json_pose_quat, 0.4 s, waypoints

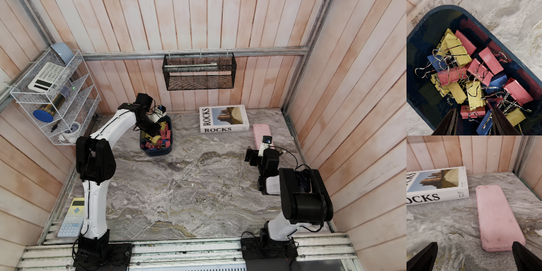R 389 -339 97, 93 -9 -35, -12 -99 -4, 89. L 522 161 102, 37 -14 -92, -61 -78 -12, 39. Camera -142 -72 857, 64 -1 -77, -4 -100 -2
{"right": {"position": [0.389, -0.339, 0.097], "rotation": [0.016, 0.821, -0.061, 0.568], "gripper": 0.089}, "left": {"position": [0.522, 0.161, 0.102], "rotation": [0.004, 0.922, -0.332, 0.200], "gripper": 0.039}}

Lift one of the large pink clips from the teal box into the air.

{"left": {"position": [0.531, 0.153, 0.106], "rotation": [-0.029, 0.800, -0.561, 0.209], "gripper": 0.037}}
